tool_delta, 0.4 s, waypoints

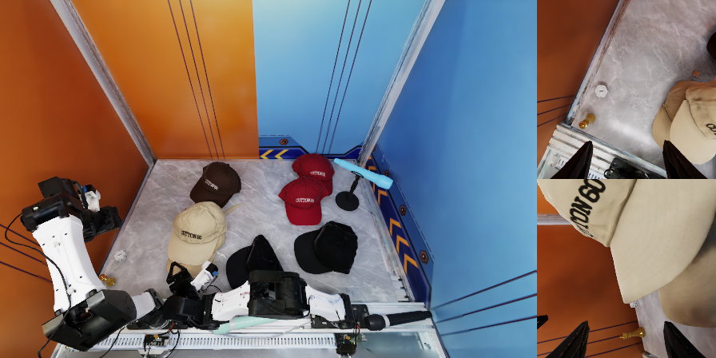R -316 798 259, -56 24 79, 15 97 -19, 66. L -505 624 339, -17 91 36, 91 0 42, 66. Camera 891, 0 76 65, 100 0 0

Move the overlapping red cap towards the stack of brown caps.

R507473464478499484501 L500500500500500500500
